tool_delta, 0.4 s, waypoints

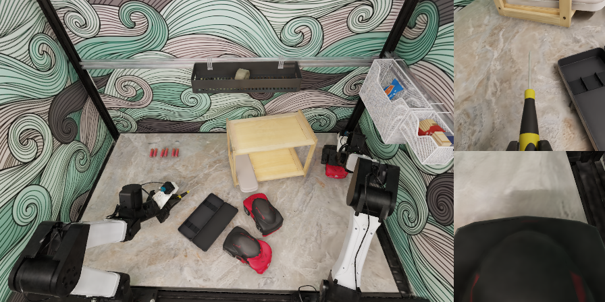R 445 822 674, 11 72 69, 99 1 -16, 94. L -214 777 454, 62 48 63, 63 19 -76, 15. Camera 859, -3 75 66, 100 4 0

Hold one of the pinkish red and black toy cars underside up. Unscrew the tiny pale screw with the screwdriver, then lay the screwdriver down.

R500500500500500499476 L500500500500500500485
